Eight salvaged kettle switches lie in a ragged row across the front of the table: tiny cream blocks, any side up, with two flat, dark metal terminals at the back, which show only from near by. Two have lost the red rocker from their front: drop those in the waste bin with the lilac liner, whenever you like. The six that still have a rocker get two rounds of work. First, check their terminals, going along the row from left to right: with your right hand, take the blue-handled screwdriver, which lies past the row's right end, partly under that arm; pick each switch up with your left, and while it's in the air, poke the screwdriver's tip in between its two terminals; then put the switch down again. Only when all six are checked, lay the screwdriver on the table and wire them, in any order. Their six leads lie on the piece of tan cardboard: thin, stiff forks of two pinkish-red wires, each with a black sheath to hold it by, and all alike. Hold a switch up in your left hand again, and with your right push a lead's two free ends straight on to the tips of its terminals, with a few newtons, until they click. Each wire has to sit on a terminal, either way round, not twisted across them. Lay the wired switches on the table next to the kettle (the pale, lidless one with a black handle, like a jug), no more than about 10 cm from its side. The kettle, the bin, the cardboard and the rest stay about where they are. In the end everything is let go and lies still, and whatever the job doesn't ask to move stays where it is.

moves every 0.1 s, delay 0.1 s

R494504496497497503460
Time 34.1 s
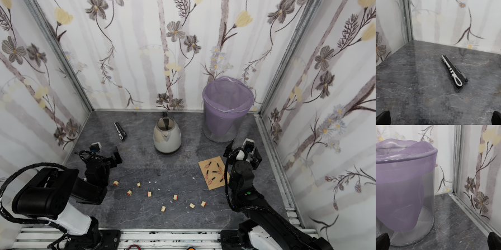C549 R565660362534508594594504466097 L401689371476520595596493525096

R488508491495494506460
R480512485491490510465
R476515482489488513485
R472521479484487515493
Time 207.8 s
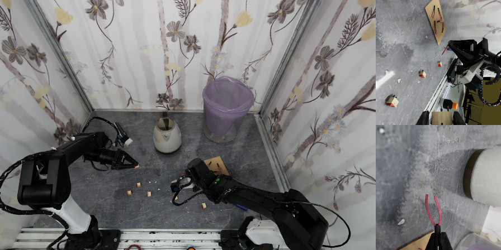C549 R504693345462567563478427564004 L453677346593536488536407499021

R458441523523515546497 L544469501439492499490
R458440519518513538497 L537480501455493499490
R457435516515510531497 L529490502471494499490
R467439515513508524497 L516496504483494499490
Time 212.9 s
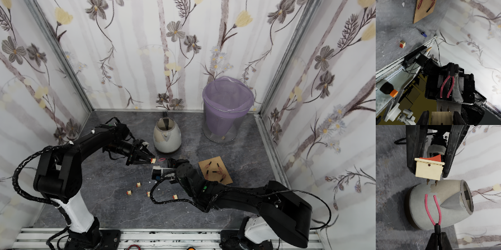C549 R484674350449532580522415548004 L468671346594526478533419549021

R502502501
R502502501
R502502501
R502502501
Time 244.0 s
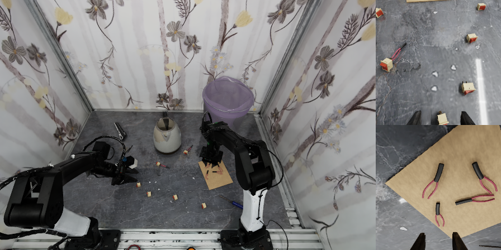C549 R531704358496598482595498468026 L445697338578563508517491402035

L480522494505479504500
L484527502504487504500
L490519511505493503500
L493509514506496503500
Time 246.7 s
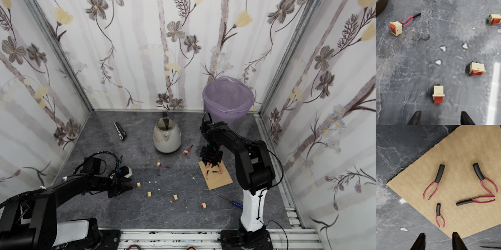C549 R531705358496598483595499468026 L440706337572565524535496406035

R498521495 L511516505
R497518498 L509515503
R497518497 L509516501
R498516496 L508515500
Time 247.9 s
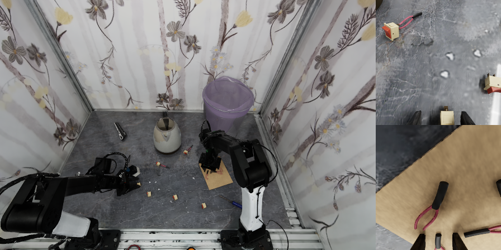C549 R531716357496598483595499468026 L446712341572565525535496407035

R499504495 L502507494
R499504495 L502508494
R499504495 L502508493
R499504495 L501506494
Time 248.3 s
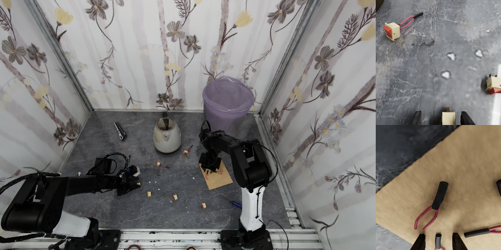C549 R531716357496598483595499468026 L446713340572565525535496407035

R500504495499500499474 L500503497500501501465
R500504495499500499474 L500501500501501500465
R501504495499500499491 L500500500501501500486
R501504495 L500500500500500500487
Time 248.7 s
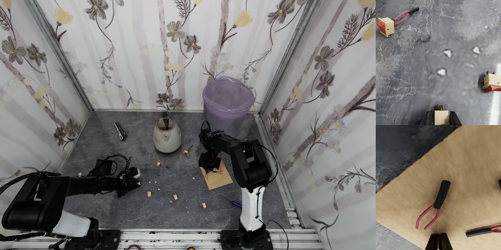C549 R531716357495598483595499468005 L446714340572565524535496406014

R501504495 L500500499500500500487
R501504495
R501504495
R501504495
R501504495
R501504495
R501504495
R501504495
R501504495
R501504495
R501490495 L500491499
R501476495 L500482499
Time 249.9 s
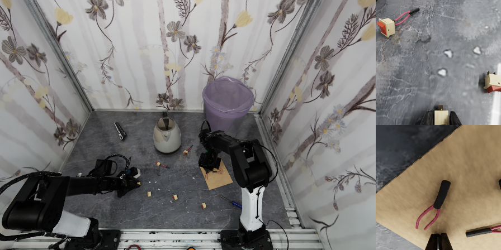C549 R531716356495598483595499468005 L446713339572565525535496406014

R497461495505506500496 L509465499496499498490
R493447496512513502496 L517452501493497495490
R486443497523522506496 L534450502482495488490
R483449495528528510496 L545456501472492483490
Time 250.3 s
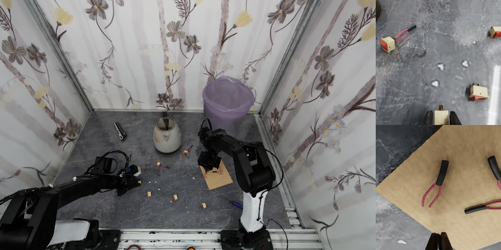C549 R528705355492599492591504460005 L451702339574563523535494406014

R478463495529532516496 L555467497461492481490
R472469502531535521496 L560471497457492480490
R467472508531535527496 L563472502455492481490
R463470512531535533496 L565470506456492482490
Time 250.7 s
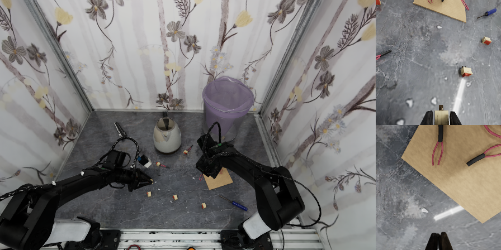C549 R521699346479596518575528440005 L468697336582557503536453419014

R462469516528533538496 L558472513469494486490
R462467518525530541496 L550475517482495489490
R458466517520523532496 L532479516493496492490
R454465514516516523497 L519482514498497493490
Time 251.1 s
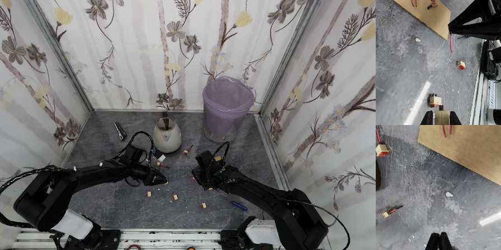C549 R512698343462583541546556431005 L483695336586551492535431437014

R465466516514511515496 L510483513501498494490
R481472518511509510496 L508485512502499495490
R492474521510508507497 L508486511503500496490
R494475520509506506496 L507487511503500496490
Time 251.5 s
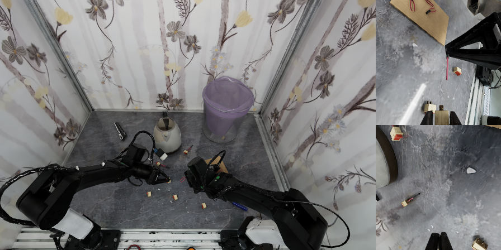C549 R505696342458578547537562431005 L484694338587549494536429439014

R494476518509504506496 L506488509503501496490
R494476518509503505497 L504492506502501497490
R494479515508502505496 L502496502
R496484511506502503496
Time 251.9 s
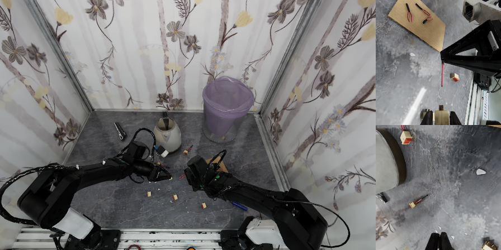C549 R503692345456574551534566433005 L485691340588547494533430437014

R499491506504501502496
R501496502
R501498500
hold
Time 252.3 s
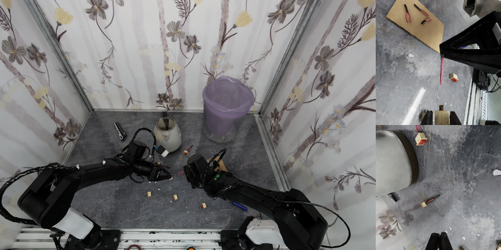C549 R503689347455571555531570435005 L486691339589546494533429437014

R502501499
R502503498
R502503498
R501503497
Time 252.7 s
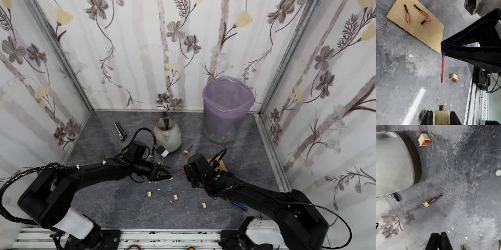C549 R503689347455570555531570436005 L486691339589546494532429437014

R501504498
R501504498
R501504498
R501504498
R501504498
R500503498
R500502499
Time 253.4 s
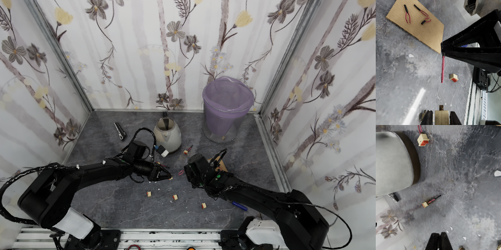C549 R503690347456571555532570435005 L486691339589546494532430437014

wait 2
R496501498499499499496
R493502497499498499497
R492502497
R490502497498497499497
R488501497499497499497
R487499497499497500497
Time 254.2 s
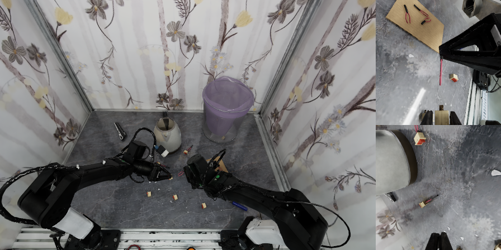C549 R502691346456572553533568435005 L486691340589546494532430437014

R488496499
R490494501
R492493501
R492494501
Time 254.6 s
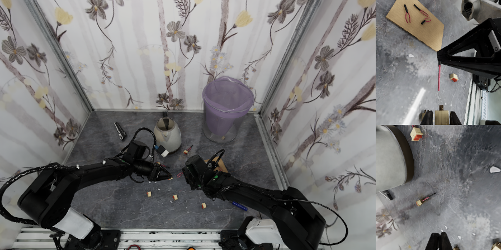C549 R501692345456573552534568435005 L486691339588546494532430437014

R492494501
R493496501
R497499500
hold
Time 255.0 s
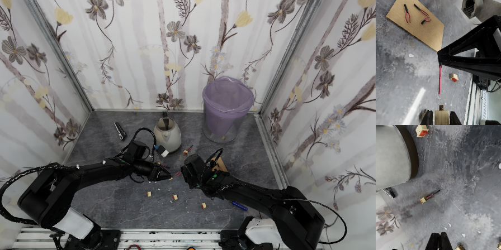C549 R499690346454572553534569436005 L486691339588546494532429437014

hold
hold
R499500498
R497500497500499500497
R497500498
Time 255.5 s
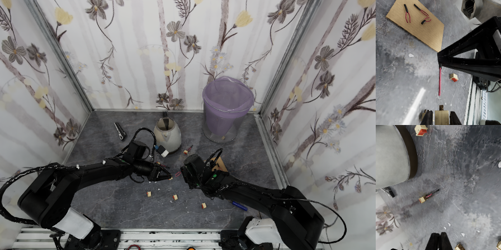C549 R499690345454572552535568436005 L486691339588546494533429437014

R498499499
R498499500
R497499500500499500497
R496499499
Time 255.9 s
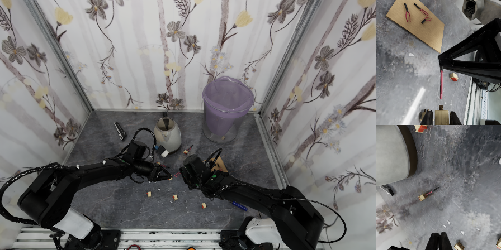C549 R498690345454572551535568436005 L486691339588546494533429437014

R495500499
R495499498500498500497
R495500499
R494499499
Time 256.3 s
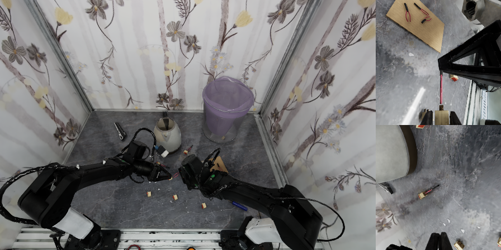C549 R497690344453573551536568436005 L485691339588547494533429437014

R493499498500498500497
R495499498
R495498499
R495498499
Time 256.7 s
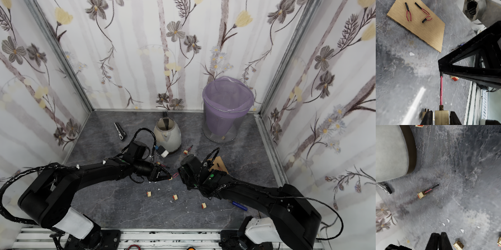C549 R497690344454573550537567436005 L485692339588547494533429438014

R495498499
R495498499
R495498499
R495498499
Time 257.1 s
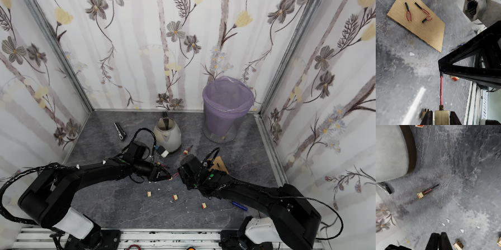C549 R497690344454573550537567436005 L485692339588547494533429438014

R496498499
R496498499
R496498499
R496498499
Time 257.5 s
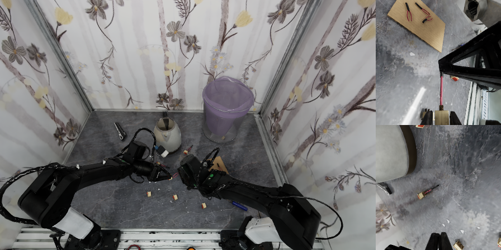C549 R497690344455573551538567436005 L485692339588547494533429438014

R497498499
R497498499
R497498499
R497499499
R497499499
R497499499
R497499499500499501533
R497499499500499501533
R500499501501500501522
R509501507501504498500 L499503497
R511503507501504497500 L498503497497500502490
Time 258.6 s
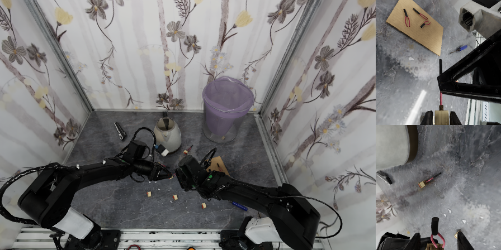C549 R492689342448571547538569438036 L486690340589545495532430435014

R511504506501504497500 L498504497497500502490
R515500504501504497500 L498504497498499502490
R518498502501504497500 L498504497
R522494497500503497500 L498503498
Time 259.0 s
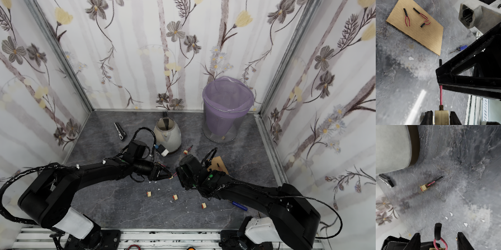C549 R494689344450571550536569438036 L486690340589545495532430436014

R525491493500501497500 L498503498
R531495492497502495500 L487503505502500502490
R536501492495502493500 L477502511507501503490
R546515497484508488500 L468501525517507504490
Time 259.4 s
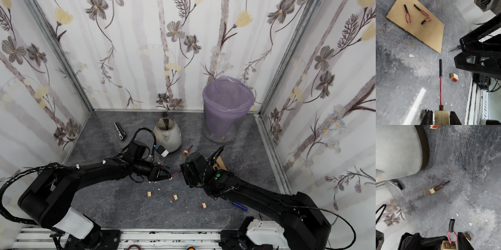C549 R503683345453571553533569436036 L482692342587548496534432435014

R552523502476513484500 L464499537526512505490
R555528507469517482490 L465500542531519505490
R555531506465520482490 L465508539531523507490
R557536502461522483494 L466512534530527506490
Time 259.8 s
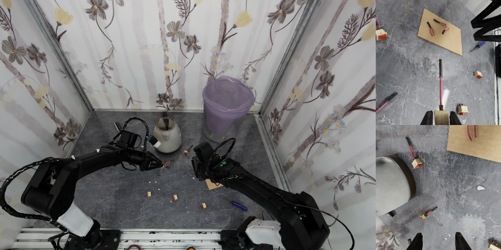C549 R518688354475588541527547416027 L471690359584554501528458414014

R557537498459524484500 L466512532529529505490
R554536495459523487500 L467514531529531502490
R550534492460523489500 L468516529528532500490
R539534485468516492500 L475524518518525499490
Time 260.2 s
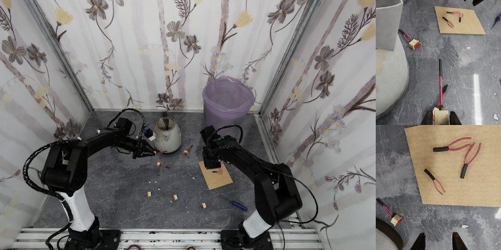C549 R534699362494599514508515401027 L461693375581559497505489401014

R528533481476510495500 L482531507509517498490
R515522475484505497500 L491523494502510498490
R507512477488502498500 L497513491499506497490
R505507478490502498500 L500515494499503497490
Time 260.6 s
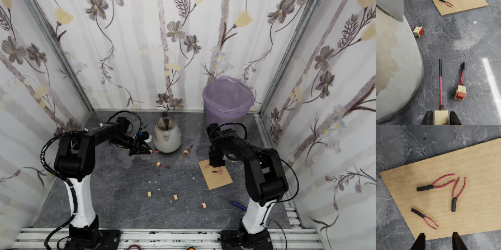C549 R538704362496600506503506400027 L458699377580560492494496400014

R505507479490502499500 L500526495497501497490
R505507479490502499500 L500536495496500497490
R504507479490501499500 L499543492495500497490
R504506480491501498500 L499537491495500497490
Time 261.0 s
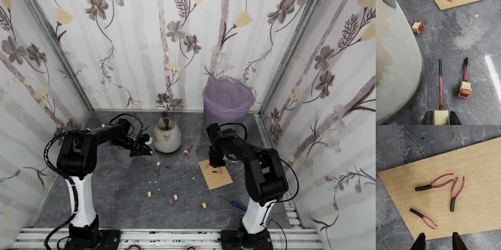C549 R539704361496600503502503400026 L458707377580559492492497400014

R504506483493501498500 L500529493496500497490
R503504488495501499500 L500518494497500497490
R502502494 L499512493496499497490
L499510491495499498490
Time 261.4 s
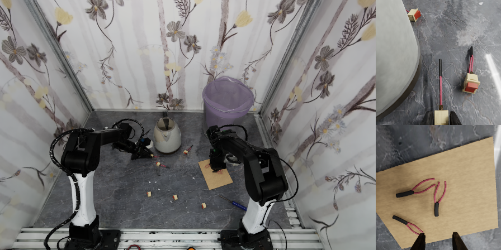C549 R540705357497600498502498400026 L458711378580559493492499400014

L499510489494499498490
L499509489494499498490
L499509489493499498490
L499507491494499498490
